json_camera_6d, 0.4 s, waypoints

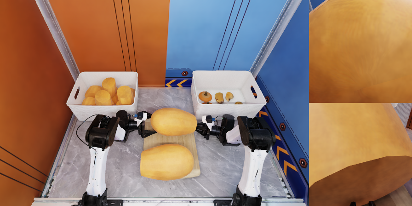R 228 138 976, -95 -14 29, 29 -74 61, 14. L 0 117 942, 100 -2 2, 2 84 -55, 93. Camera 873, -1 -65 -76
{"right": {"position": [0.228, 0.138, 0.976], "rotation": [-0.130, -0.658, -0.741, 0.290, -0.740, 0.607], "gripper": 0.014}, "left": {"position": [0.000, 0.117, 0.942], "rotation": [0.005, -0.550, -0.835, 0.024, 0.835, -0.550], "gripper": 0.093}}

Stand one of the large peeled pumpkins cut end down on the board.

{"right": {"position": [0.217, 0.139, 0.968], "rotation": [-0.119, -0.643, -0.757, 0.239, -0.758, 0.607], "gripper": 0.014}, "left": {"position": [0.014, 0.105, 0.916], "rotation": [-0.036, -0.422, -0.906, -0.029, 0.906, -0.422], "gripper": 0.093}}
